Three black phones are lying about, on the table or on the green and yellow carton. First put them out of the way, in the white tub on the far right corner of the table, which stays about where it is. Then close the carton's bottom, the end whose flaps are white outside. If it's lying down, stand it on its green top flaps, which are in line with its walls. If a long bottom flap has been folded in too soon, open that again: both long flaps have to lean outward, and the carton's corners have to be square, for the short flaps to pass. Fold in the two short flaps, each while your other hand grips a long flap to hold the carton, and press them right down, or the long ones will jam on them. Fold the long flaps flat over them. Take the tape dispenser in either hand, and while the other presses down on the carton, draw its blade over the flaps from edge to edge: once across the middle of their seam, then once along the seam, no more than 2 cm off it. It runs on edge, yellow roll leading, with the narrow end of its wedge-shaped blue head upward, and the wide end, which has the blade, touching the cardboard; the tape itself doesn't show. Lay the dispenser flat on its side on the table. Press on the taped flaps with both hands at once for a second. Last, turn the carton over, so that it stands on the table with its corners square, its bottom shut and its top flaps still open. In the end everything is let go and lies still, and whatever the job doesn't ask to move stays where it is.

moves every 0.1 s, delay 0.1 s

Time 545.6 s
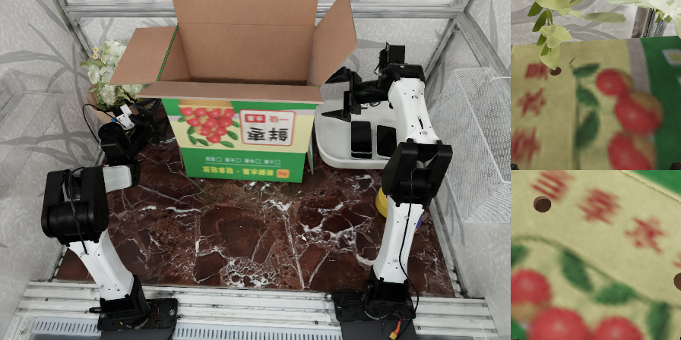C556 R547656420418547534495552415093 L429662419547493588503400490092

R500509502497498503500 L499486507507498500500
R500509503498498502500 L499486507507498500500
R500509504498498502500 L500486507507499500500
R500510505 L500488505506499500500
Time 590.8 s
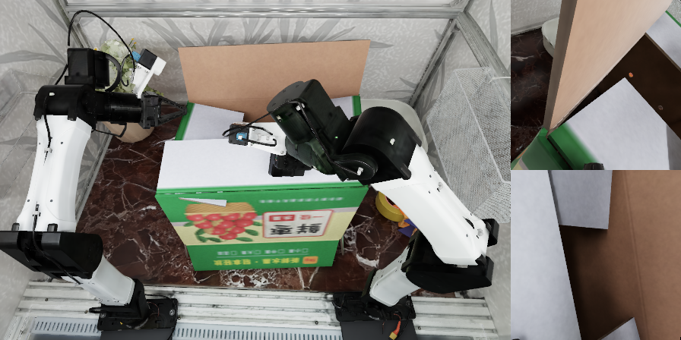C556 R511617350465560572513427567093 L464623373583544534553455428000

R495503512496506505500 L500510492493500502500
R495502510498506505500 L499510492493500502500
R495502510499506505500 L499510492493499502500
R495502510499506505500 L500510492493499501500
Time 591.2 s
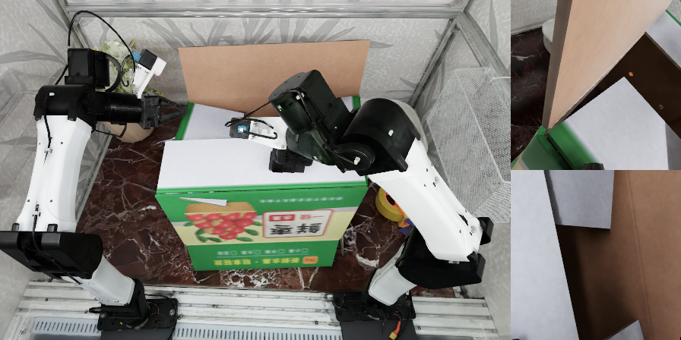C556 R511617351464563569513430570093 L464623373583544534553456428000

R494502510499506505500 L499510492493499501500
R494502510499507505500 L499510492493499501500
R495502510499507505500 L500510493493499501500
R495502510499506505500 L500510493493499501500
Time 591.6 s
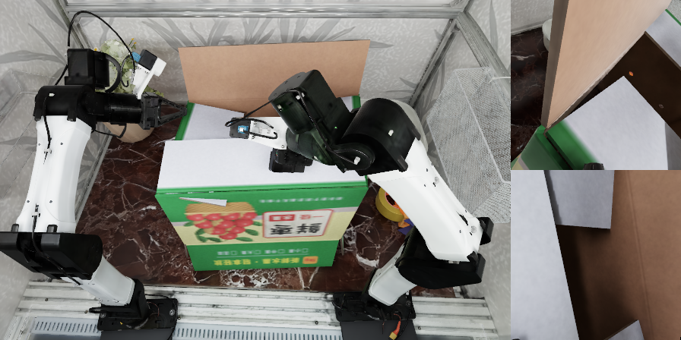C556 R511617351464563569513430570093 L464623373583544534553456428000

R495502510499506505500 L499510493493499501500
R494502510499506505500 L499510493493499501500
R494502510499506505500 L500510493493499501500
R497502508499505503500 L498507490492500501514
R499502505498504501500 L496505487492501500506
R502498502499503499500 L489493489495502498506
R504494500499502498500 L483483495499502497500
R506492494500503500500 L481467509509503491508
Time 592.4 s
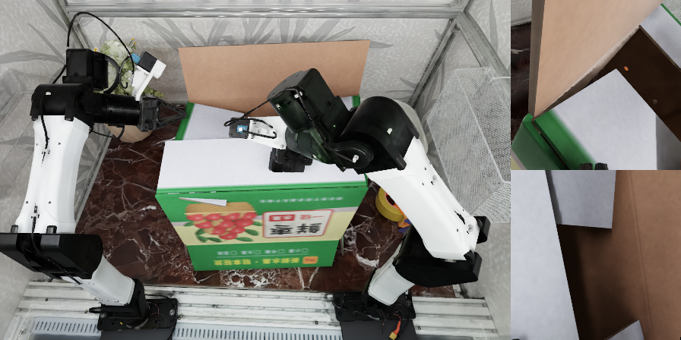C556 R511617351465564569512430571093 L463622370583546531553453429005

R506489488502504502500 L484454520519505485506
R503489483503504506500 L492450522526508481512
R501488480503504508500 L497448525531510479509
R500494485501504509500 L500454521530510481514
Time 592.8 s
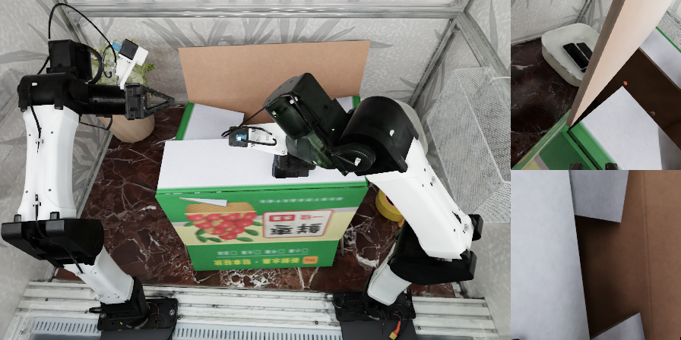C556 R512617347468566568506429571093 L457617377587536534548452426018

R499500490499504509500 L499456514529510484510
R500506495498505507500 L499450505530510487514
R500511496496504503500 L498447498531511489509
R499513496495503501500 L498450495531511492513
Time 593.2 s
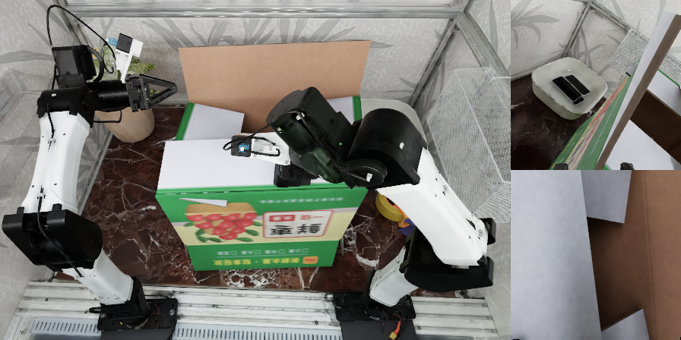C556 R513617344466563570508428569093 L457615385593516534537454419035

R499515496494502499500 L497454493530510495509
R499515496494502499500 L497458492528509497510
R498515496494503499500 L497462492527508498505
R498515496494503499500 L498469494524507499500
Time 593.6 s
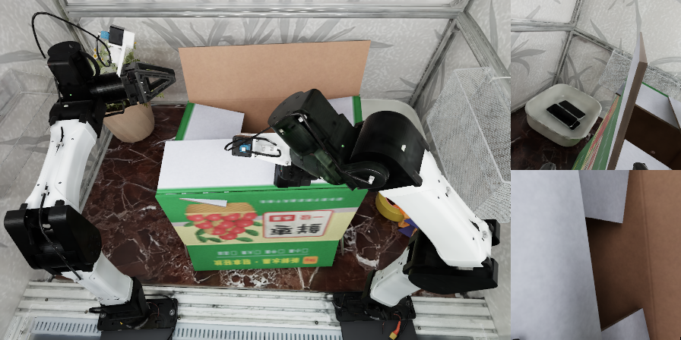C556 R513617344465562570509428569093 L457609387595502530529465411049

R498515496494503499500 L498477498521505499500
R498514496494502499500 L499486500515504499500
R498515496494502499500 L500491500511504500500
R498514496494502499500 L506492497509505500500
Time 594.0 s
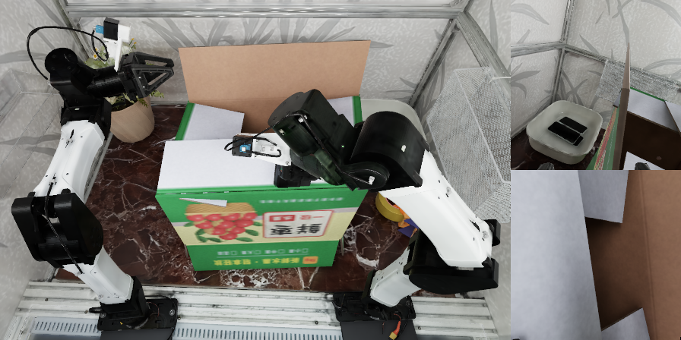C556 R513617344465562570509428569093 L457605389596495526524475406050

R498515496494502498500 L511492495507506501500
R498515496494502498500 L519492492507507502496
R498515496494502498500 L525491491506508502500
R498515496494502498500 L525490491507509502494
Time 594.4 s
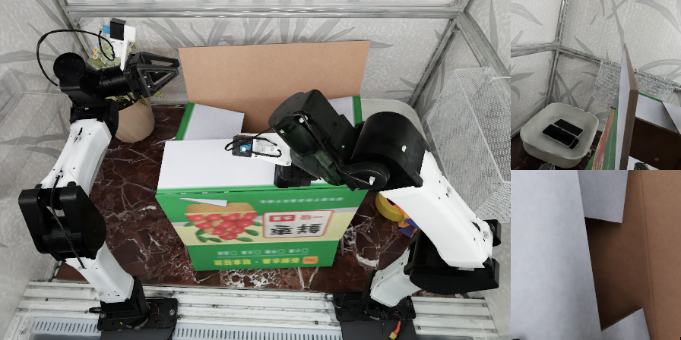C556 R513617344465562570509428568093 L460606389597494522519474405048

R498515496494502498500 L524489492508508502500
R498515496494502498500 L517490494508506502500
R498515496494502498500 L512489493508505502500
R498515496494502498500 L505488494508503501484
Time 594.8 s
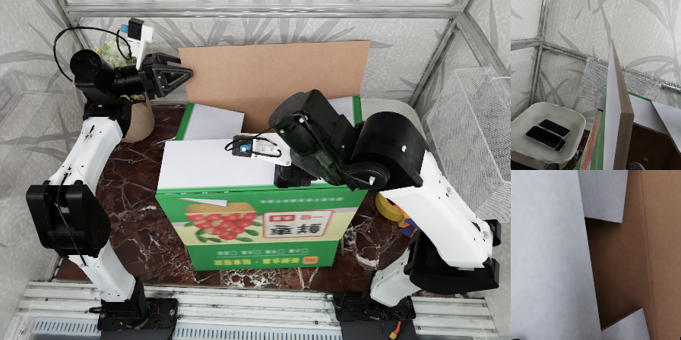C556 R513617344465562570509428568093 L468606388599494515513474404044

R498515496494502498500 L502488495509502501484
R498515496494502498500 L500489495508502501470
R498515496494502498500 L500489495508502501477
R498515496494502498500 L500488495508501501489
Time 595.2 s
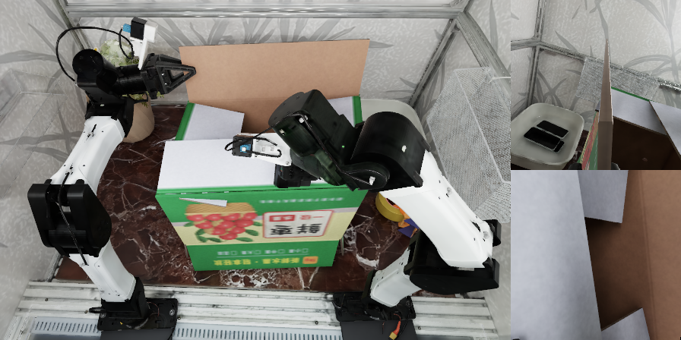C556 R513617344465562570509428568093 L469606388599494513511474404012

R498515496494502498500 L499489496508501501500
R498515496494502498500 L499489497509500501500
R498515496493502498500 L499489497509499501500
R498515496493502498500 L497489497508498500507
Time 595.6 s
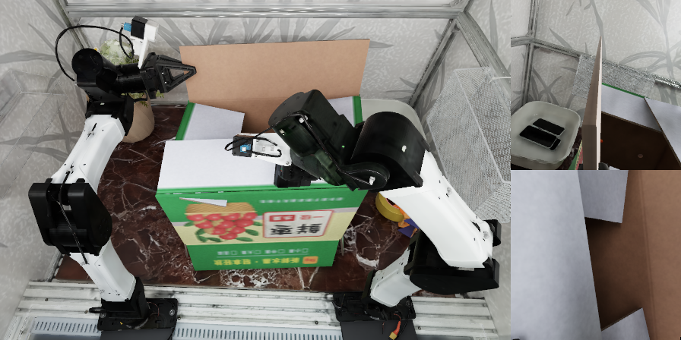C556 R513617344465562570510428568093 L469606387599495510509475403006

R498515496493502498500 L494488498508497499500
R498515496493502498500 L490488497507496498500
R498515496493502498500 L486488497506496498500
R498515496493502499500 L480488498505494497500
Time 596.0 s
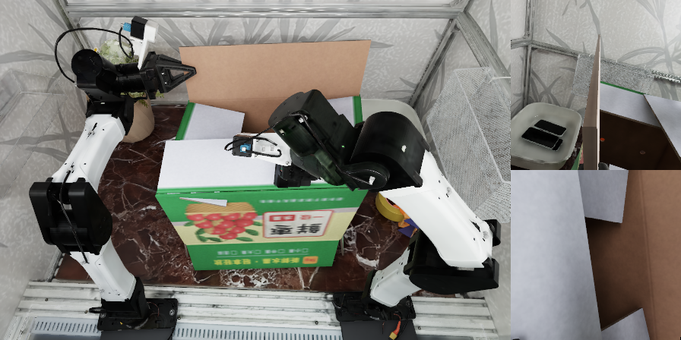C556 R513617344466562570509428568093 L469606386600496509508479402006

R498515496494502498500 L475489499503493496500
R498515497494502498500 L473490500502492496500
R498515497494502498500 L474491502501491495500
R498515497494502498500 L477492503500492495500
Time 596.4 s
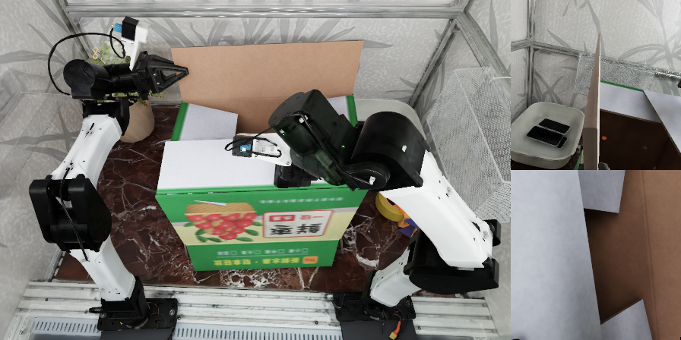C556 R513617343465562570509428569093 L465605385600496509508483402005

R498514497494502498500 L480492505499492494500
R499514497494503498500 L483492506498492494500
R499514497494503498500 L485492507498493494500
R499514497494503498500 L486492508498493494500
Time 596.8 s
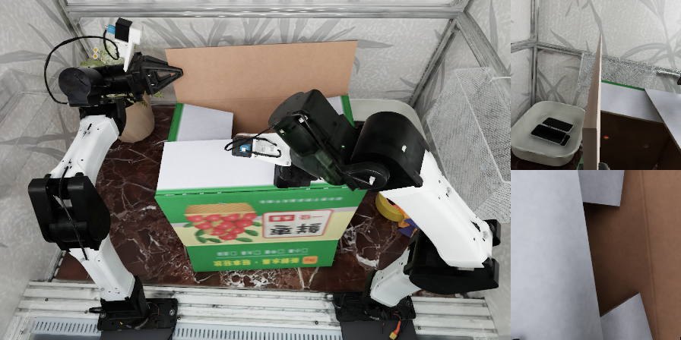C556 R513617343465562570509428569093 L463605385599497510510484402006

R499514497494502498500 L487492508498493494500
R499514497494502498500 L487492508498493494500
R499514497494502498500 L487492508497493494500
R499514497494502498500 L487492508497493494500
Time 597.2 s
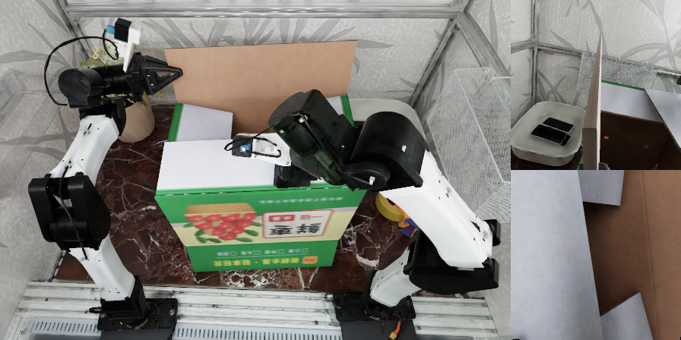C556 R513617343465562570509428569093 L462605384599497511510484402006

R499514497494502498500 L488492508498493494500
R499515497494502498500 L490492507498494494500
R499515497494502498500 L493493506498494494500
R499515497494502498500 L494493506499495494500
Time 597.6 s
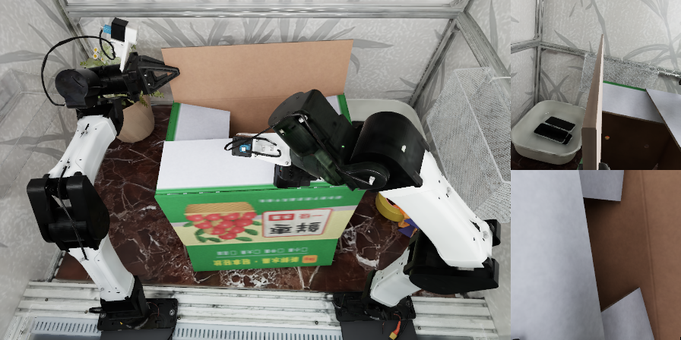C556 R513617344465562570510428569093 L461606385599496512512483402006

R499514497494502498500 L495492505499495495500
R499514496494502498500 L496492504500496496500
R499514496494502497500 L497492504500497496500
R499514496494501497500 L498493503501497496500
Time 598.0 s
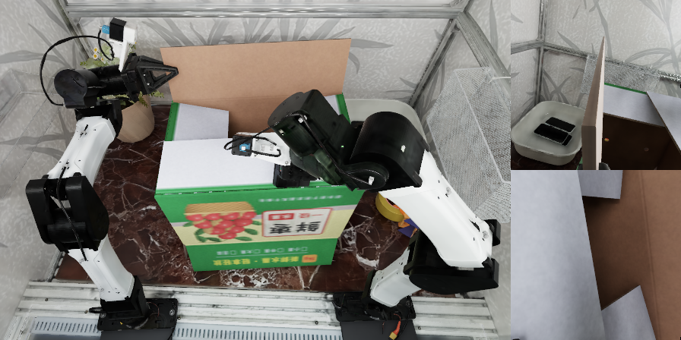C556 R513617344465562570511428569093 L460606386599495514513480403006

R499514496494501497500 L498493503502497496500
R499514496494501497500 L499493503502497496500
R499514496494501497500 L499493503502497497500
R499514496494501497500 L499493503502497497500
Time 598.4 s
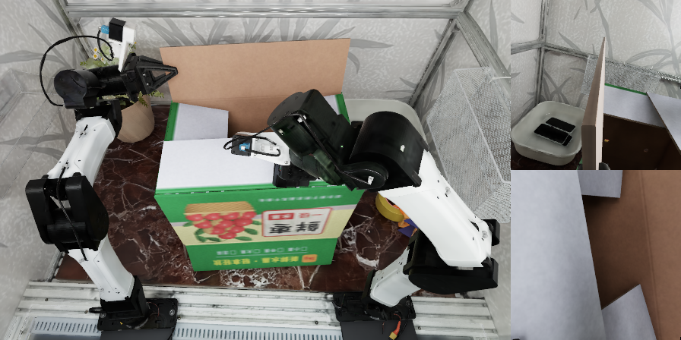C556 R513617344465562570511428569093 L460606386599495514513480403006

R499514496494501497500 L499493502502498497500
R500514496494501497500 L499493502503498497500
R500514496494501497500 L499493502503498497500
R499514496494501497500 L500493502503498497500
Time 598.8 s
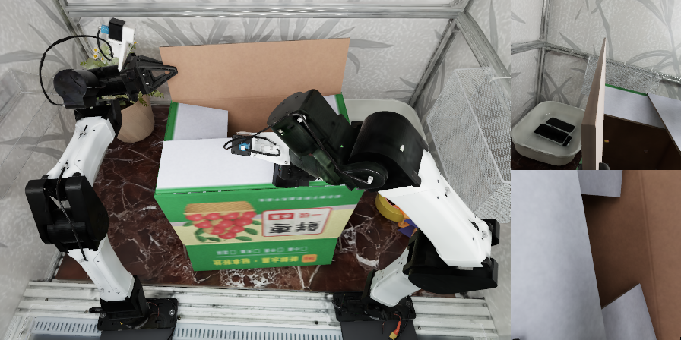C556 R513617344465562570511428569093 L459605386599495515513479403006

R500514496494501497500 L500493502503498497500
R500514496494501497500 L501493502503498497500
R499514496494501497500 L501493502502498497514
R499514496494501497500 L500494503501498497500
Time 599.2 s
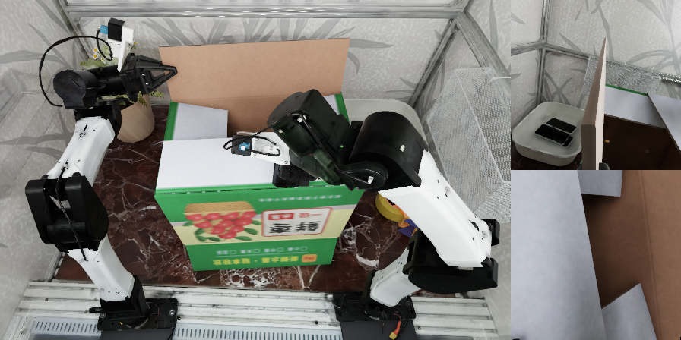C556 R513617344465562570511428569093 L459605386599495515514480403006

R499514496494501497500 L502501501498501501512
R499514496494501497500 L511515495494507507500
R499514495494501497500 L516520495491508510519
R499514495494500497500 L519522495489508512518
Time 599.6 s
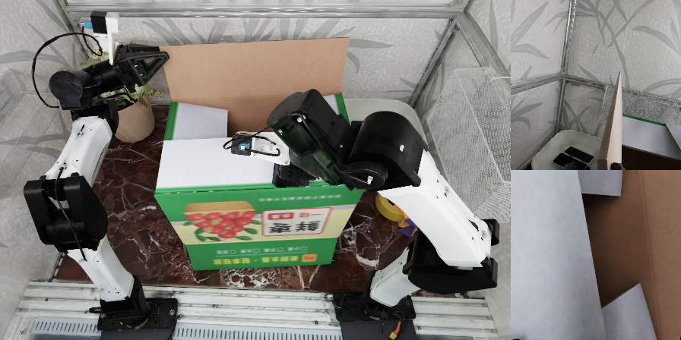C556 R513617344466562571511428569093 L455598391594481527524483404026

R500514495494500497500 L523521490488509513526
R499514495494500497500 L527519482489510514517
R499514495494500497500 L531520473490512515526
R499514495494500497500 L533523466491513515517
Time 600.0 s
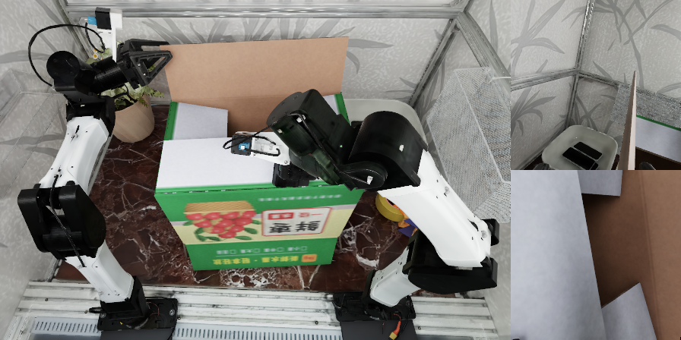C556 R513617344466562571511428569093 L457599394593486535532479408059

R499514495494500497500 L533526458492515516524
R499514495494500497500 L533528452492517516516
R499514495494500497500 L531528446495518517515
R499514495494500497500 L529527440498519517507
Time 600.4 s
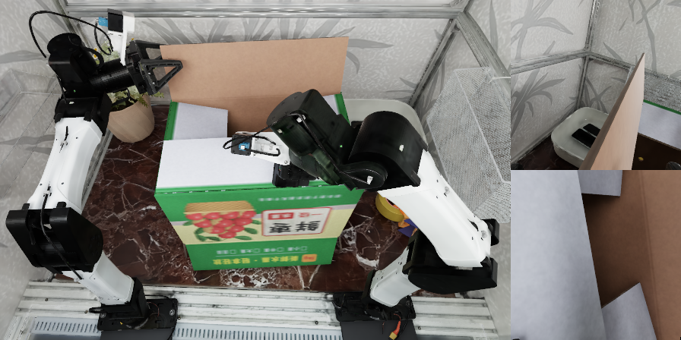C556 R513617344466562571511428569093 L461601390592499540540482410088

R499514495494500497500 L526525436500520518500
R499514495494500497500 L524521433502520519500
R499514495494500497500 L522517432499519520500
R499514495494500497500 L522516432495518520500
